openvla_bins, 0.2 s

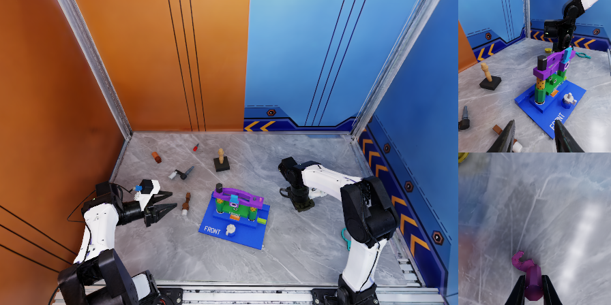R 281 210 933, 25 59 77, 27 72 -64, 15. L -187 152 755, 86 -18 48, 46 67 -58, 44. Camera 872, -1 -66 -75

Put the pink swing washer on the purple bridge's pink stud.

129 122 115 123 127 125 0 128 128 128 128 128 128 122
